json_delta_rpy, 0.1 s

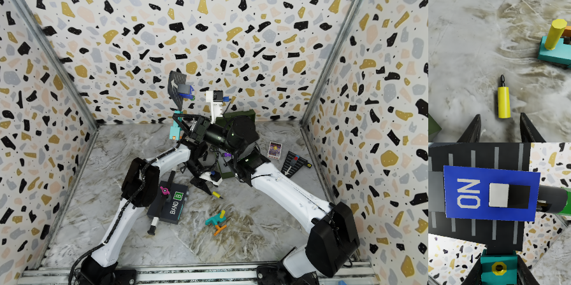R 327 31 461, 40 88 25, 70 -12 -70, 34. L 335 -59 27, -44 -56 -71, -78 62 -1, 40. Camera -119 -55 884, 64 -2 -77, -3 -100 0

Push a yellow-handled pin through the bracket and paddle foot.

{"right": {"grip": 0.00}, "left": {"position": {"x": -2.1, "y": -0.8, "z": -2.0}, "rotation": {"roll": -0.1, "pitch": -0.1, "yaw": 0.1}, "grip": 0.44}}
